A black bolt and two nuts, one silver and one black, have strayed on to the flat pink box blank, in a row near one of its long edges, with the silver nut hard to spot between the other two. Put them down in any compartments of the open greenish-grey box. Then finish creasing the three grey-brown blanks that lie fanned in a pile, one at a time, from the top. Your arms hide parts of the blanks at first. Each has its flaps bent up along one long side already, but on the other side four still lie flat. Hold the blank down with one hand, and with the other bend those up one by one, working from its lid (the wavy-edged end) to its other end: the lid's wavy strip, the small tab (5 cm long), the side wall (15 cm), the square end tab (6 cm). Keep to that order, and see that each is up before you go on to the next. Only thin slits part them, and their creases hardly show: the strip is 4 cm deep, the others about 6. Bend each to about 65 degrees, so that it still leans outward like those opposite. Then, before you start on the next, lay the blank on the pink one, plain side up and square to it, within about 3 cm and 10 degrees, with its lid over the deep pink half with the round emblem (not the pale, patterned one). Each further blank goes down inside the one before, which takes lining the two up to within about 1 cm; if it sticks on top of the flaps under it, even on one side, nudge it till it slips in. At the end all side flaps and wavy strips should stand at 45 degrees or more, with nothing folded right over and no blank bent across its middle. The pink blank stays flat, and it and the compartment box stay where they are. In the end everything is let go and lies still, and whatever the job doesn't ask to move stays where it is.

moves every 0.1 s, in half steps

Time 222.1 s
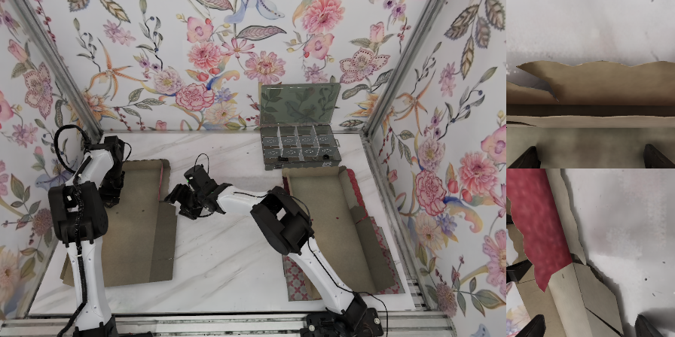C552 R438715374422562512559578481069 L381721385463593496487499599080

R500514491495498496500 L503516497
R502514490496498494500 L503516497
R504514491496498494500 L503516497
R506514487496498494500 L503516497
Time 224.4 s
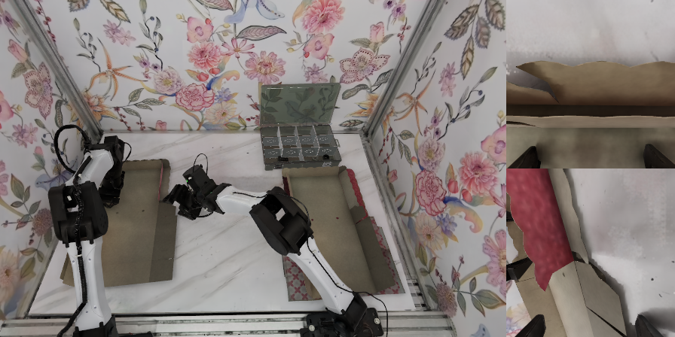C552 R437715374422561511559579482069 L381721385463593496487499599079

R504508500 L504516495
R504508500 L504516495
R505508498 L504516495
R505508498 L504516495
R503508499 L504516495
R503508499 L504516495
R499510502 L504516495
R494510504501502498500 L504516495
R488510508 L504516495
R484508511502500501500 L504516495
R479508513 L504516495
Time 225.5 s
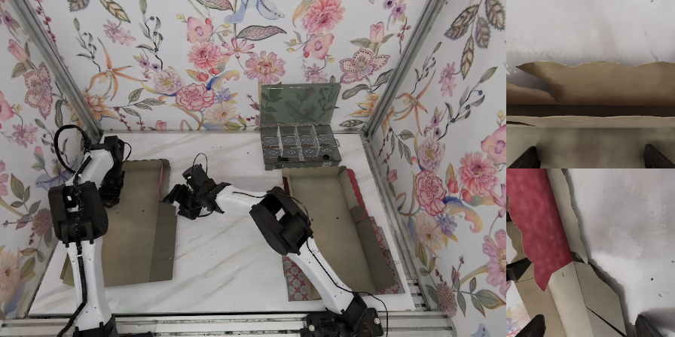C552 R437715374422562511560578481069 L381721385463593496487499599079

R477508514 L504516495
R473508517505500504500 L504516495
R473508517507502505500 L504516495
R478510515507502505500 L504516495
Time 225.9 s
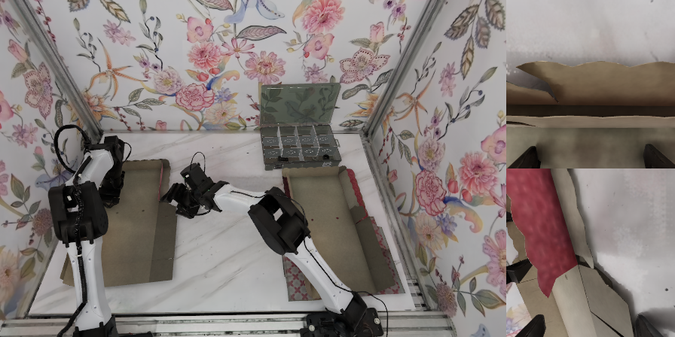C552 R435715375422562510559578481069 L381721385463593496487499599080

R483510514507502503500 L504516495
R484510513506502502500 L504516495
R484510513506502502500 L504516495
R486510511506502502500 L504516495
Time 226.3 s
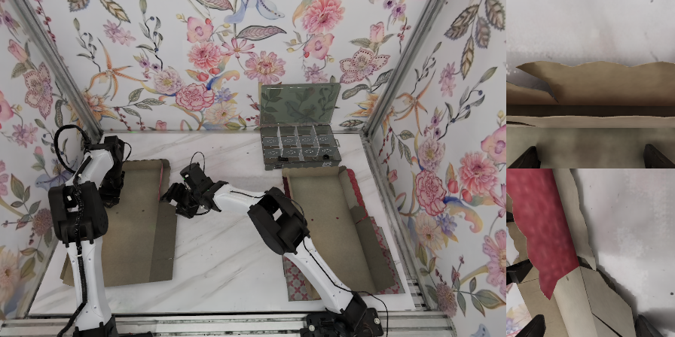C552 R435715375422561510559578482069 L381721385463593496487499599080

R486510511506502502500 L504516495
R488510512506502502500 L504516495
R489510510506502502500 L504516495
R495510507 L504516495
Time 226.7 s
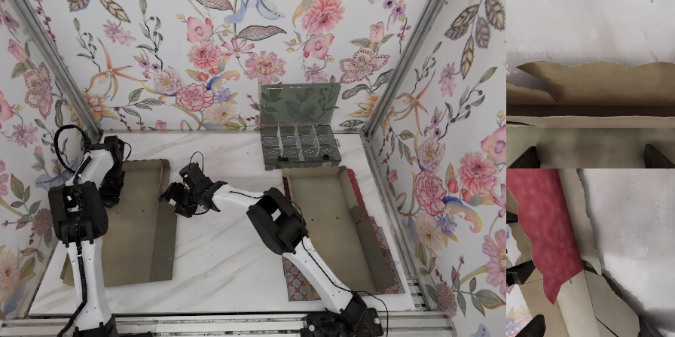C552 R433715376421560510558579483069 L381721385463593496487499599080

R498512506 L504516495
R498512506 L504516495
R498512506 L504516495
R500512504 L504516495
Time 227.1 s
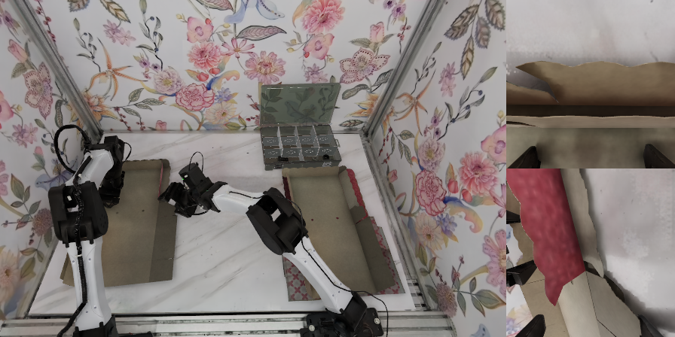C552 R433715376420559511558580483069 L381721385463593496487499599080

R500510504 L504516495
R501512503 L504516495
R503510503 L504516495
R503510503 L504516495498500495500
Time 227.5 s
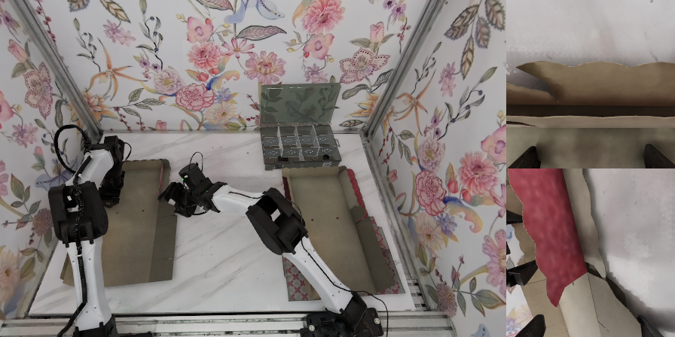C552 R433715376420559511557581484069 L381721385463593496487499599080

R504510502 L504516495498500495500
R504512502 L504516495498500495500
R504500502 L504516495498500495500
R504488502501502498500 L504516495498500495500
R503480499502502501500 L504516495498500495500
R500470500 L504516495498500495500
R499462497506502502500 L504516495498500495500
R497456497505502504500 L504516495498500495500
R497456497505502504500 L504516495498500495500
R499456497505500504500 L504516495498500495500
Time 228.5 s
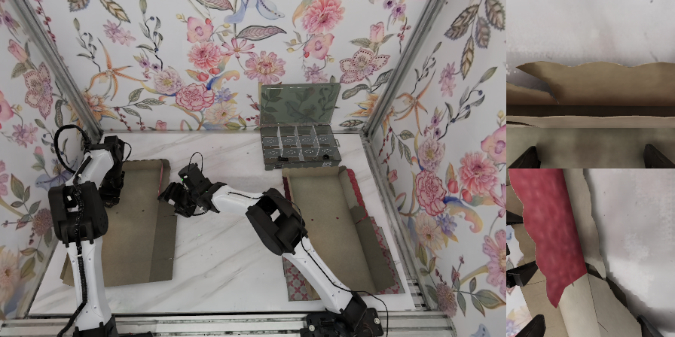C552 R432715376420559512557580484069 L381721385463593496487499599080

R500458496 L504516495498500495500
R500458496 L504516495498500495500
R500458496 L504516495498500495500
R500458496 L504516495498500495500
R499458497 L504516495498500495500
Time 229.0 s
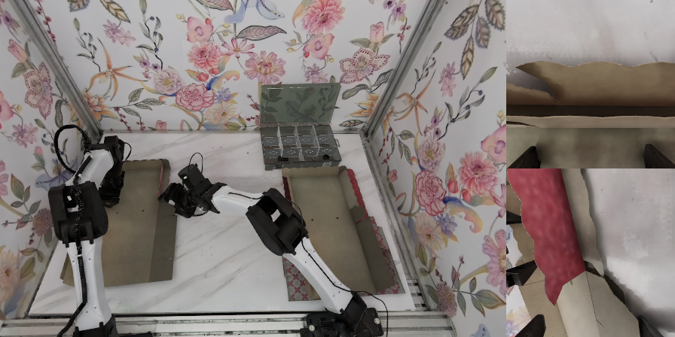C552 R433715375421560512558580484069 L381721385463593497487499599080

R496458500504498506500 L504516495498500495500
R494460504503498508500 L504516495498500495500
R491460505505498509500 L504516495498500495500
R491462507507498509500 L504516495498500495500
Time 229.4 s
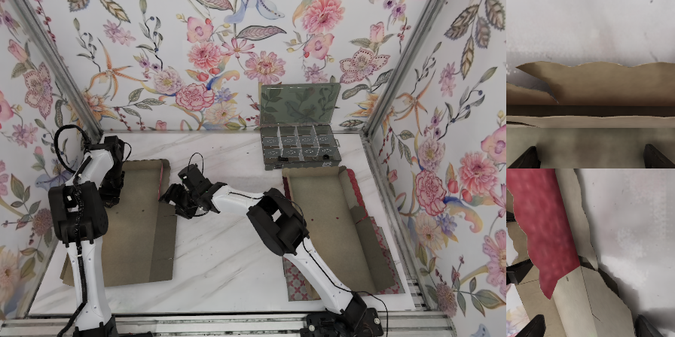C552 R434715374422562511560578482069 L381721386463593497487499599080

R490462509507500509500 L504516495498500495500
R488462508507500509500 L504516495498500495500
R487462510507500509500 L504516495498500495500
R489466510507500509500 L504516495498500495500
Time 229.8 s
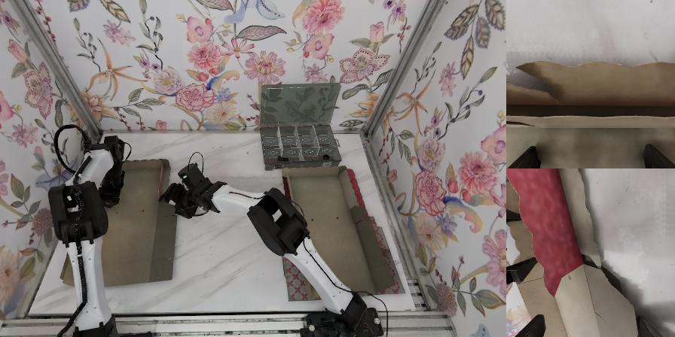C552 R434714374422562512560578483069 L381721386463593497487499599080

R490472509507500509500 L504516495498500495500
R490478509505500509500 L504516495498500495500
R492482508504500506500 L504516495498500495500
R494488504 L504516495498500495500
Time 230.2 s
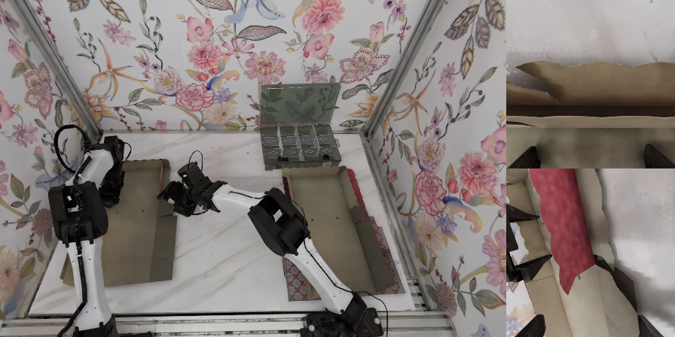C552 R433712375421559513558580484069 L381721386463593497487499599080

R497492503 L504516495498500495500
R497492503 L504516495498500495500
R497494503 L504516495498500495500
R497494501 L504516495498500495500
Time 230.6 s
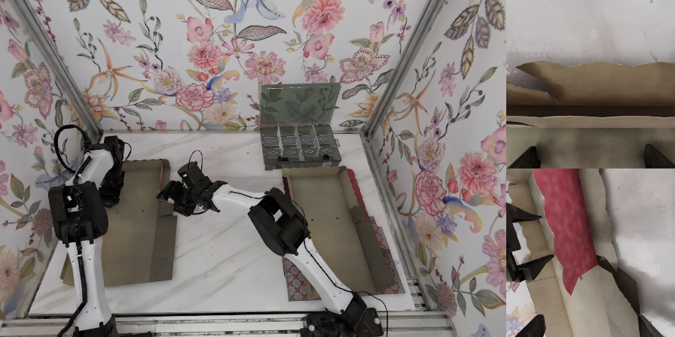C552 R433711375420559513557581485069 L381721386463593497487499599080

R499496502 L504516495498500495500
L504516495498500495500
L504516495498500495500
L504516495498500495500
R489494495501498503500 L504516495498500495500
R482486492502496505500 L504516495498500495500
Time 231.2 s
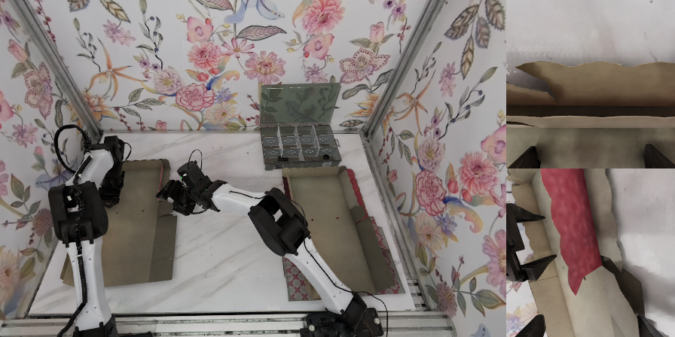C552 R432710376420558514556581485069 L381721386463593497487499599080

R472478490504496506500 L504516495498500495500
R467480486504494506500 L504516495498500495500
R464484482504494506500 L504516495498500495500
R467494481503494503500 L504516495498500495500
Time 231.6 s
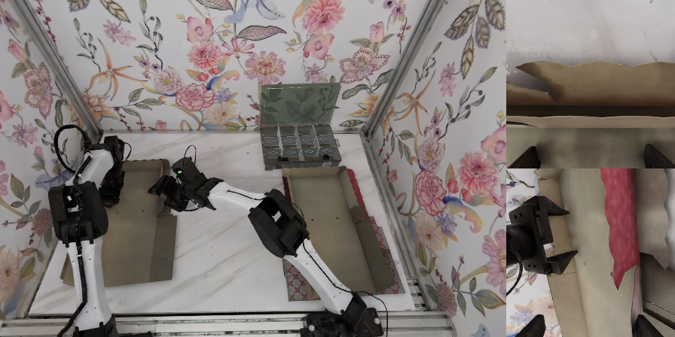C552 R427702375416553514552585490069 L381721386463593497487499599080

R480514485 L504516495498500495500
R491528490 L504516495498500495500
R499542493494498493500 L504516495498500495500
R502546494494500493500 L504516495498500495500
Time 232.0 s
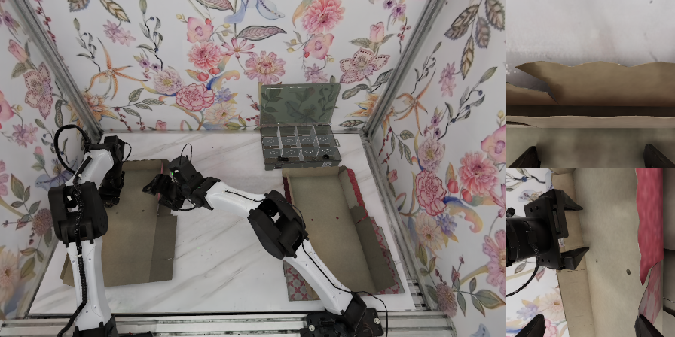C552 R425699374415550514550586493069 L381721386463593497487499599080

R502546494494500493500 L504516495498500495500
R502548494494500493500 L504516495498500495500
R502546494494500493500 L504516495498500495500
R502546494494500493500 L504516495498500495500
R502542494494500493500 L506516496498500495500
R504540495494500493500 L504516495498500495500
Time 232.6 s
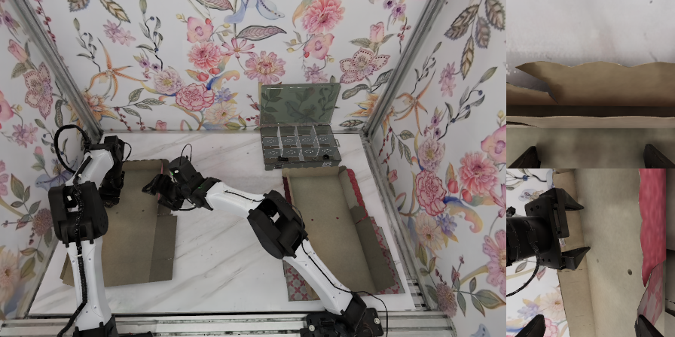C552 R424699374414549513549587493069 L381721386463593497487499599080

R506540496495500491500 L504516495498500495500
R506540496495500491500 L506516496498500495500
R509538495495502491500 L504516495498500495500
R509538495495502491500 L504516495498500495500
